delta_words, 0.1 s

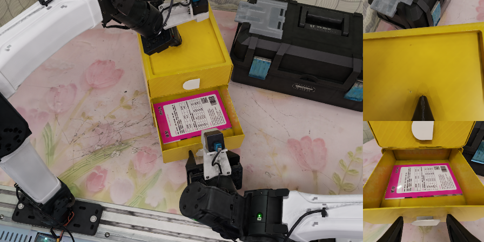R 57 616 253, -20 43 88, 98 0 22, 61. L -9 508 473, 51 81 28, 22 18 -96, 0. Camera 744, 1 88 48, 100 -1 0

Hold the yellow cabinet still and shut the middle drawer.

R left 19 down 4 away 48 tipaway 1 ccw 2 open 1 L left 4 down 25 near 7 tipnear 4 cw 1 tipleft 3
